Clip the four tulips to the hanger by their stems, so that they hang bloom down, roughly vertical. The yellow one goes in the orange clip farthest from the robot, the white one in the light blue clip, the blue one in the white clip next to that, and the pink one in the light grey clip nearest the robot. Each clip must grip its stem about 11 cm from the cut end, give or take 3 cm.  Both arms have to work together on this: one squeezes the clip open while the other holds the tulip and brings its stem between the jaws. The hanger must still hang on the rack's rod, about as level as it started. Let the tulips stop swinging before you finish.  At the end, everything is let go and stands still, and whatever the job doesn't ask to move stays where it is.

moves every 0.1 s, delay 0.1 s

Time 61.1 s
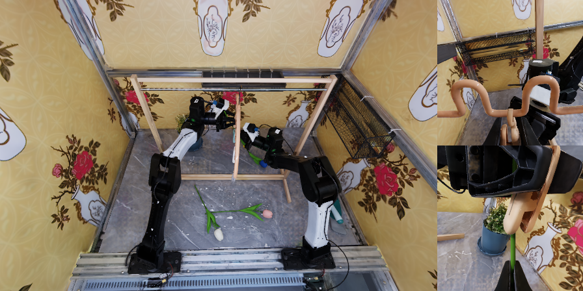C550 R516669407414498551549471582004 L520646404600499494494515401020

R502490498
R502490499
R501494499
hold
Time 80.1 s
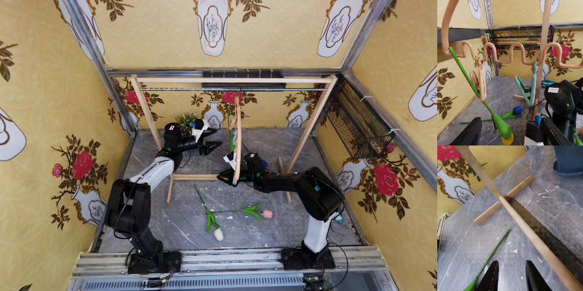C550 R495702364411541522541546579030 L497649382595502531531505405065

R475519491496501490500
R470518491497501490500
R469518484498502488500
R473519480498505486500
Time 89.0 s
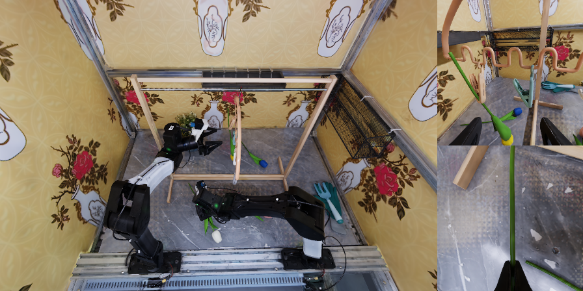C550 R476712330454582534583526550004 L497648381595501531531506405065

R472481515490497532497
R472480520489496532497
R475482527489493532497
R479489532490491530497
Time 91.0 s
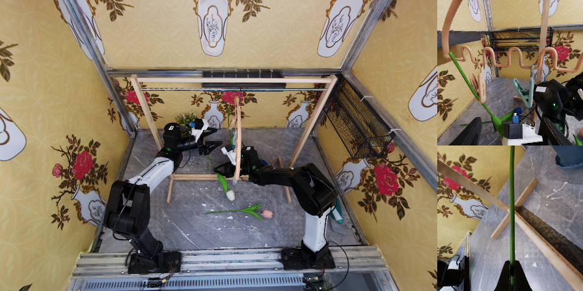C550 R492695370408534517537571560004 L497648381595501531531506405065

R546458517518501509497
R548449522522502511497
R539451518526499511497
R532456513527496510497
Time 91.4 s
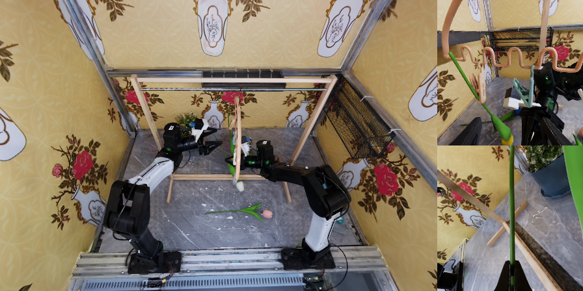C550 R506685379407525529538563567004 L497648381595501531531506405065

R522464507528492509497
R517469502529490508497
R510476498529488507497
R506485496528487505497
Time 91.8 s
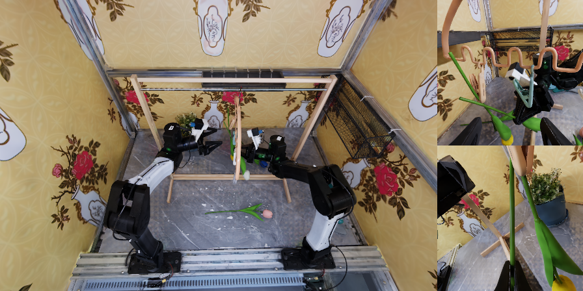C550 R515673385406509532532547582004 L497648381595501531531506405065

R502493494528487504497
R500494492529486503497
R499495489530486503497
R499497487530486502497
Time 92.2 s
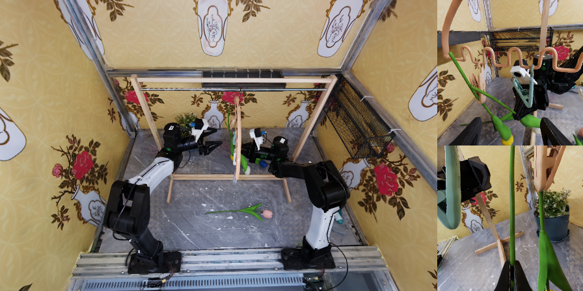C550 R515672385403498522521523595004 L497648381595501531531506405065

R500498488522489501497
R500500489519490501497
R500502489518491500497
R500506490518491500497
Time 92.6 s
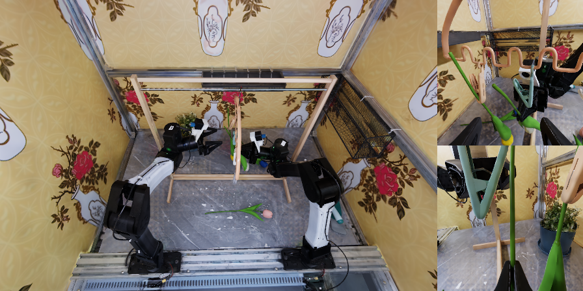C550 R515671383401492512512504599004 L497648381595501531531506405065

R501509491514492499497
R501507494509494499497
R502505495505496499497
R502504497503497500497
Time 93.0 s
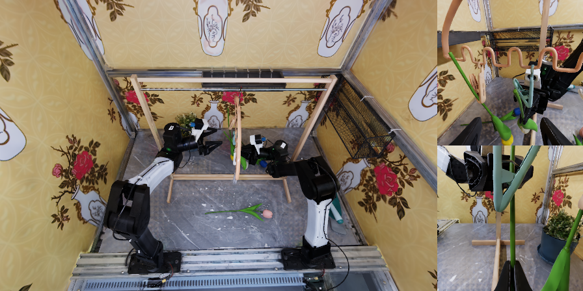C550 R514672381401491507507493599004 L497648381595501531531506405065

R503505498
R502506498
R502506499
R501503499
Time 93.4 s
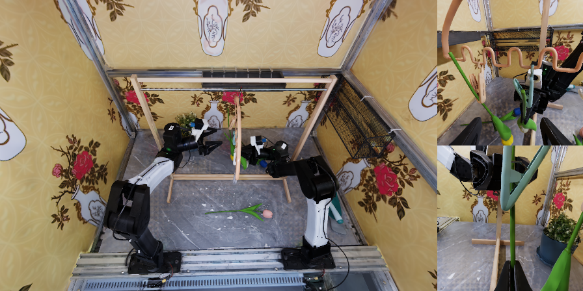C550 R515673381401491505506490599004 L497648381595501531531506405065

hold
hold
hold
hold
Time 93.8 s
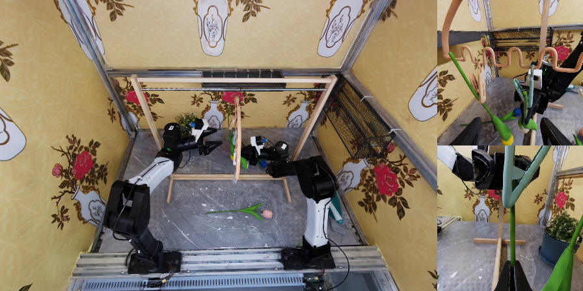C550 R515673380400491504505491599004 L497648381595501531531506405065

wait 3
R499500501500500499497 L510498501500505500500
R497499501501501498497 L521496501500511500500
R498499501 L530494502500515500500
R498498500 L534492501501519500500
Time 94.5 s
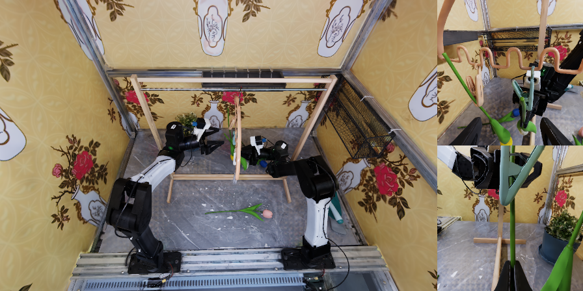C550 R515674381400492505505492600004 L501648382596501527527506404065

R498495498 L532492497501518500500
R498493498 L529494496501516500500
R498492498 L520497495500512500500
R499492498 L517498496500510500500
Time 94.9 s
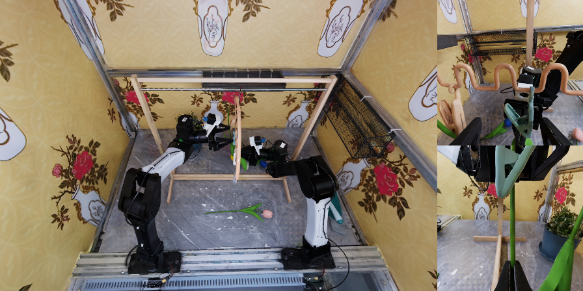C550 R515676381400493505505493600004 L511647383599501512512506401065

R499491498 L515498497500509500500
R499491498 L515497498500508500500
R499492498 L514497497500507500500
R500496499 L511498498500506500500
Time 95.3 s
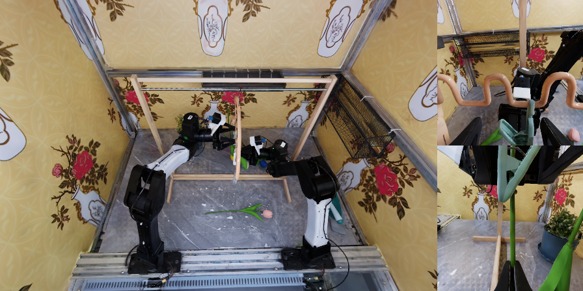C550 R515674381400493505506491599004 L516647382600501505505506400065

L507498499500504500486
R500502500 L504498500500503500486
R500502500 L502498499500502500492
R500502500 L502498499
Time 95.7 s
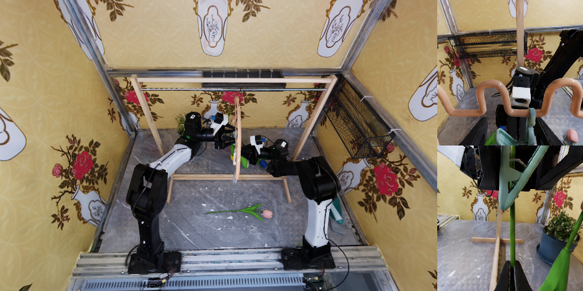C550 R515673381400493506506490599004 L517647382600501502502506400052

R500502500 L502497500
R500502500 L502497500
R500502500 L501498499500502500492
R500502500 L501500498500502500492
R500502500 L501501497500501500486
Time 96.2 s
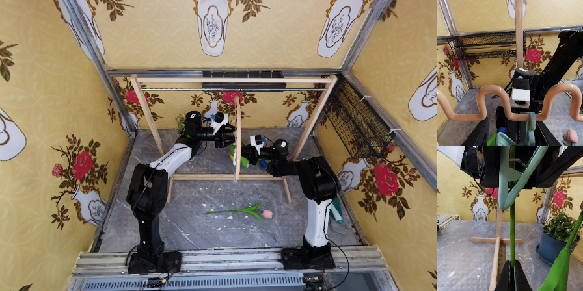C550 R515673381400493506506490599004 L518646382600501501501506400044

R500502500 L501501496500501500490
R500502500 L500502495500500500485
R500502500 L499503494500500500488
R500502500 L499504494499499500480
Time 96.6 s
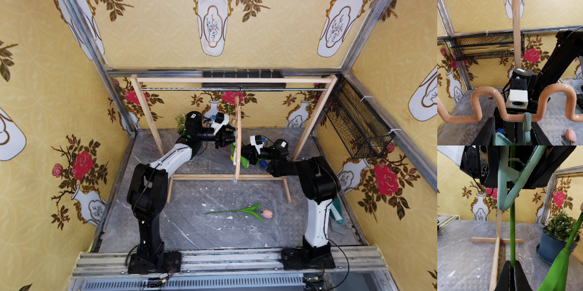C550 R515673381400493506506490599004 L518646381600500499499507400032

L497505495498498500486
R500502500 L497505496498498501492
L498504497497498501500
L498504497497498501500
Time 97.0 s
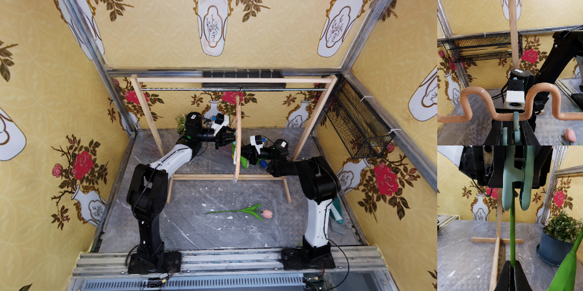C550 R515673381400493506506490599004 L518646380600500498498508400019

L498504497497498501500
L498505497498498501506
L498504498
L499504500
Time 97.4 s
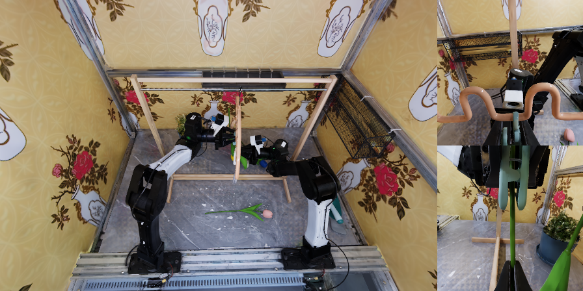C550 R515673381400493506506490599004 L518646379600500499499508400019

L500504501
L500504501
L500504501
L500503501
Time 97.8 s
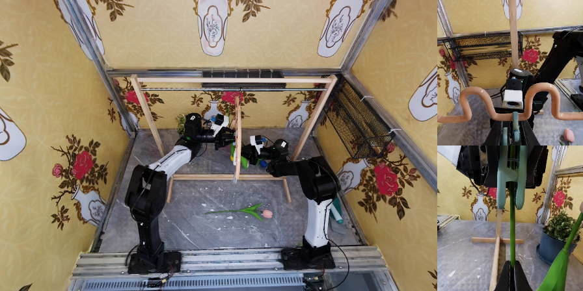C550 R515673381400493506506490599004 L518646379600500500500507400019

L500504501
L500503501
L500503501
L500503501
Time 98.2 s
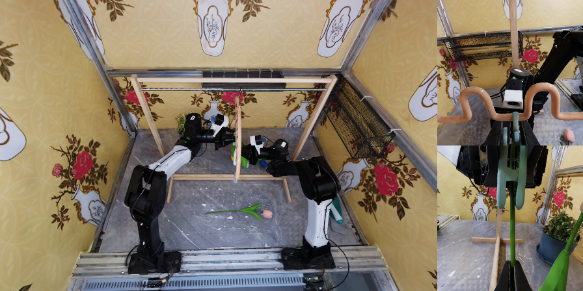C550 R515673381400493506506490599004 L518646379600500500500507400019

L500503501
L500503501
L500503501
L500503501
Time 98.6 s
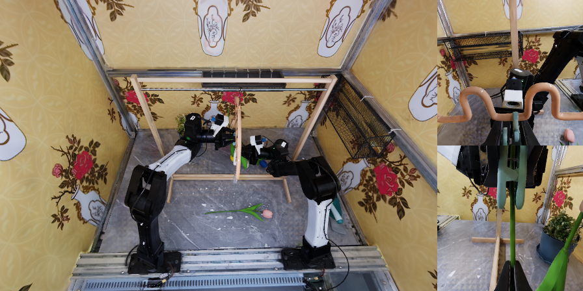C550 R515673381400493506506490599004 L518646379600500500500508400019

L500503501
L500502501
L500502501
L500502501
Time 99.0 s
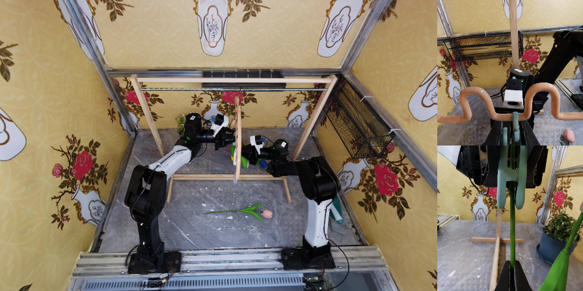C550 R515673381400493506506490599004 L518646379600500500500508400019

L500502501
L500502501
L500502501
L500502500
hold
L500502500
R499499498
R499497496
R499492496
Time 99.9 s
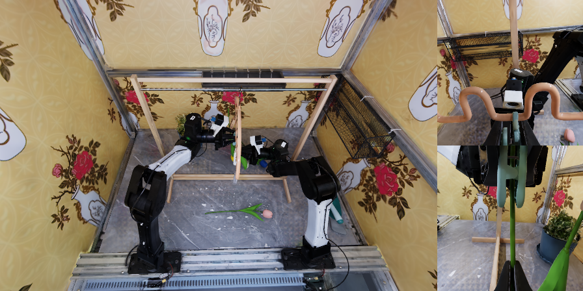C550 R515674381400493506506491599004 L518646379600500500500508400019

R498486497
R498480497
R499475497
R499470495501499501497
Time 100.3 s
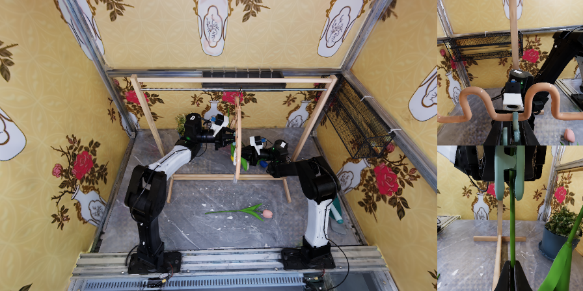C550 R515675381400494506506494600004 L518646379600500500500508400019

R498467494499499502497
R498468494495499502497
R498470494493500501497
R498474495495500501497
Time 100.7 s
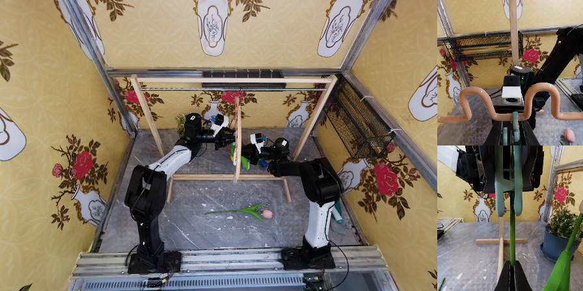C550 R515671380400494506506498600004 L518646379600500500500508400019

R498477496
R498481498
R499482498
R499482498
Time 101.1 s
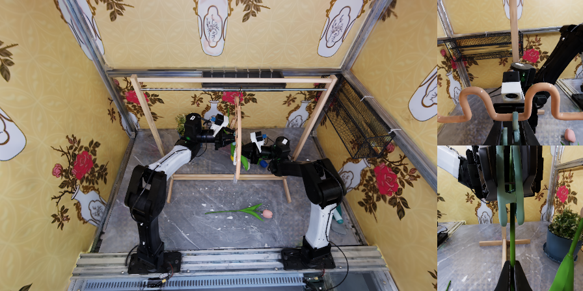C550 R515669379400495505505501600004 L518646379600500500500508400019

R499482498
R499484499
R499488500
R499494500
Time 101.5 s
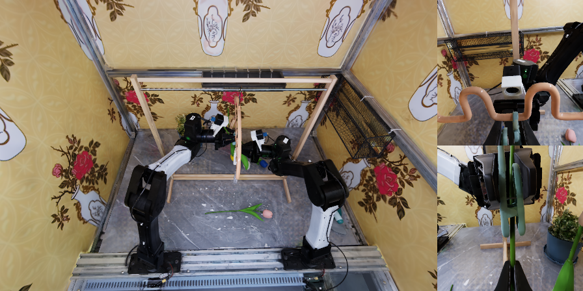C550 R515666379400494507506503600004 L518646379600500500500508400019

R499498500
hold
hold
hold
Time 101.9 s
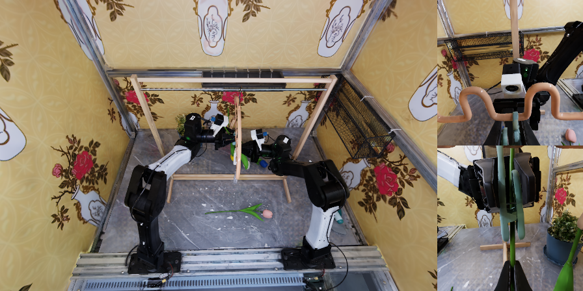C550 R515665379400494507507503600004 L518646379600500501501508400019

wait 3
R499504500
R498508500
R498507500
R499508500
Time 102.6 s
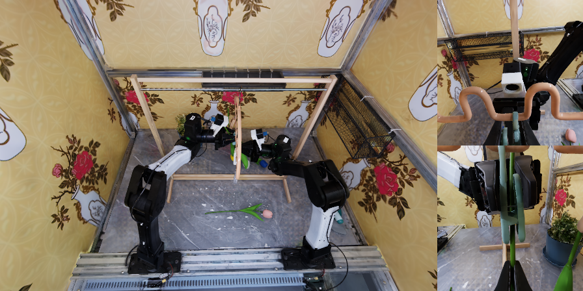C550 R514664379400493506506501600004 L518646379600500501501508400019

R499508499496499500497 L500502501
R499508498492499500497 L501501502
R499509497489500500497 L501502504498501500540
R499509496488500500497 L501502506498501500540
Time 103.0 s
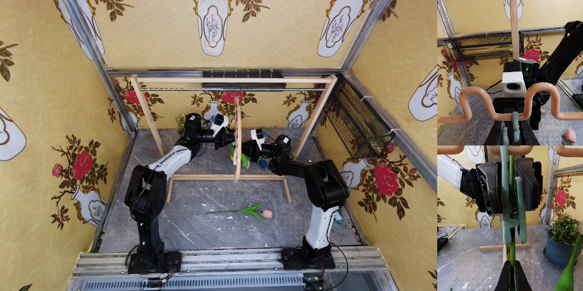C550 R514664378400493506506502600004 L518647380600501501501507400028

R500509498489501499497 L500498505501501499529
R501508498493501499497 L500485502505501498508
R501506499494501500497 L489483501505499497500
R501506499494501500497 L479482501505497497500
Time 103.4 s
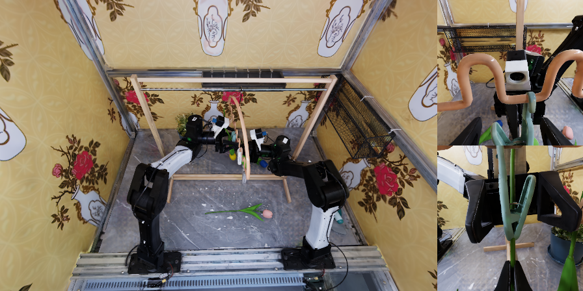C550 R514665378400493506505508600004 L518651381600503501501502400065

R501506499495501500497 L470482500506495498500
R502504500497501500497 L464480500506493498500
R503501501 L467475500507493497500
R503501501 L475467497510495496500
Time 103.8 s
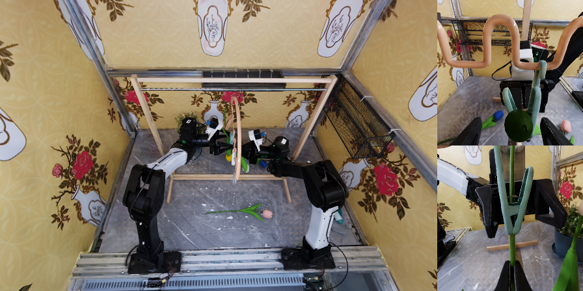C550 R513666377400494505505512599004 L510657382600505507507496400065

R503501501 L482457493514497495500
R502501501 L484451493516497495500
L485451494516497495500
L486453495516497495500
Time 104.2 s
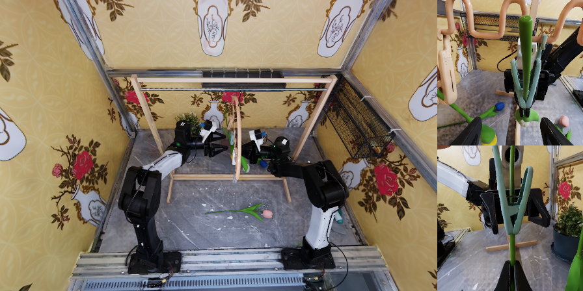C550 R513666377400494506505513599004 L505659382599506511512493401065

L487456495515497496500
L487456496515497496500
L487455496516497496500
L490456496516497496500
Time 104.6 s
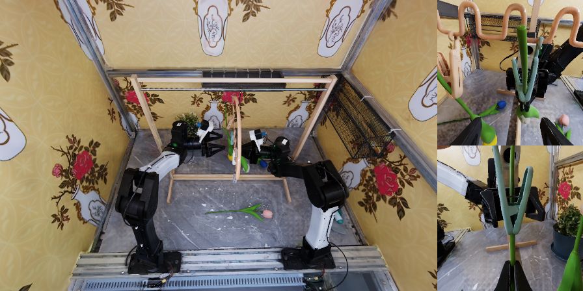C550 R513666377400494506505513599004 L501658382599506514514493401065

L493457496516498496500
L495457496515499496500
L496457496516499496500
L496457496516499496500
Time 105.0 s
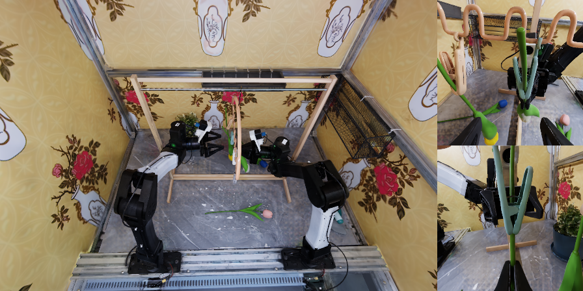C550 R513666377400494506505513599004 L501658382599506515515493401065

L496457496516499496500
L496460497515499496500
L498468499512500497500
L499480501508500498500
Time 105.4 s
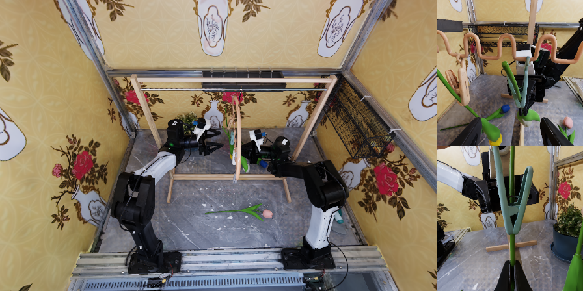C550 R513666377400494506505513599004 L500651381599503516516501401065

L500490502504500499500
L500498501
hold
hold
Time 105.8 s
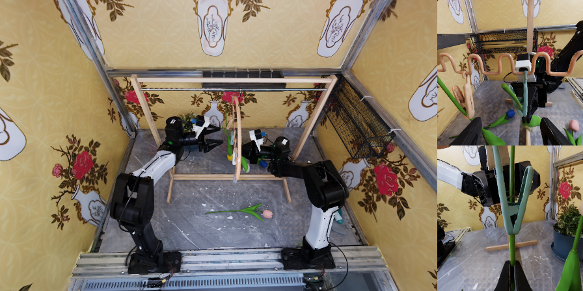C550 R513666377400494506505513599004 L499647381599501516516507402065

hold
hold
hold
hold
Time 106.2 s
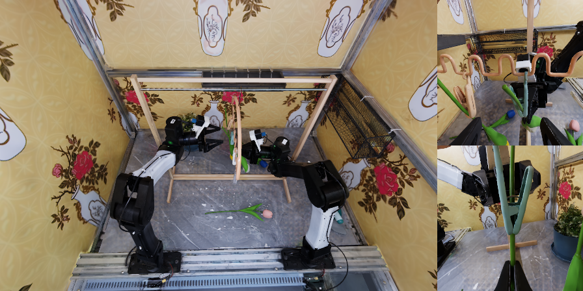C550 R513666377400494506505512599004 L499647381599501516516507402065

hold
hold
hold
hold
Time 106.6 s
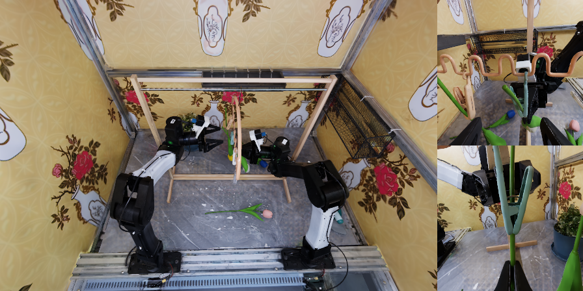C550 R513666377400494506505512599004 L499647381599501516516507402065

hold
hold
hold
hold
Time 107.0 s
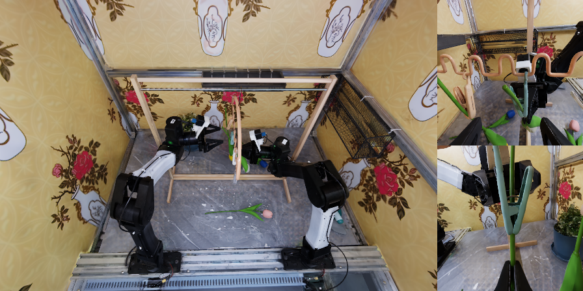C550 R513666377400494506505512599004 L499647381599501516516507402065

hold
hold
hold
hold
